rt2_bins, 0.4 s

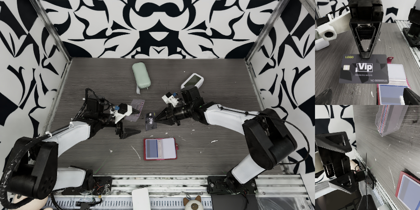R 250 12 137, -10 91 -40, 0 -41 -91, 0. L 238 98 141, 9 -96 -28, -99 -10 3, 90. Camera -93 18 839, 51 -1 -86, 0 -100 1

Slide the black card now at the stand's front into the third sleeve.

0 128 128 128 129 127 128 255 128 128 128 128 128 128 0
